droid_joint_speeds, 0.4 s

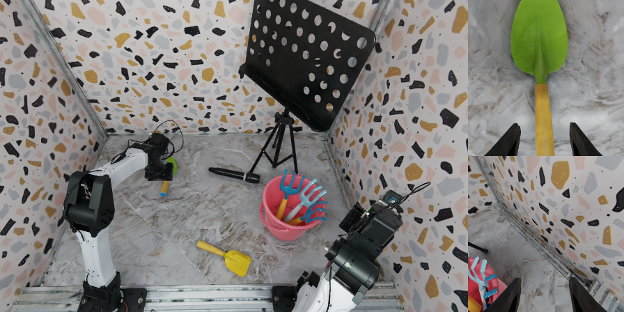R joints -43 31 57 -55 1 1, 142 -442 300, 63 -62 -48, -70 -71 0, 50. L joints -15 117 90 -49 -5 -13, 435 206 64, 27 1 -96, -1 -100 -1, 50. Camera -134 -67 881, 64 -2 -76, -1 -100 1

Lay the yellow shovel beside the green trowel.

[0.00, 0.00, 0.00, 0.00, 0.00, 0.00, 0.45, -0.18, -0.24, -0.31, 0.03, 0.10, 0.50, 0.45]
